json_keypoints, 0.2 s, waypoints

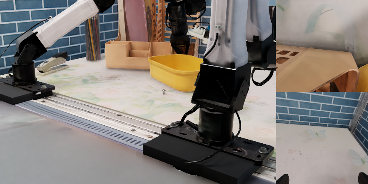R 367 -331 123, 98 -11 -19, -8 -99 15, 94. L 511 80 53, 26 -3 -96, -86 -45 -22, 16. Camera -539 -562 296, 74 60 -30, 63 -78 0
{"right": {"points": [249.6, -318.0, 144.9, 371.3, -274.8, 114.2, 362.4, -386.7, 131.2]}, "left": {"points": [479.3, 83.8, 168.8, 495.2, 71.8, 49.1, 526.6, 88.3, 57.1]}}

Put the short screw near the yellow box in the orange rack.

{"right": {"points": [249.7, -318.1, 145.1, 371.4, -274.9, 114.5, 362.4, -386.9, 131.5]}, "left": {"points": [467.1, 91.7, 225.6, 481.4, 76.9, 105.3, 519.7, 97.2, 115.6]}}
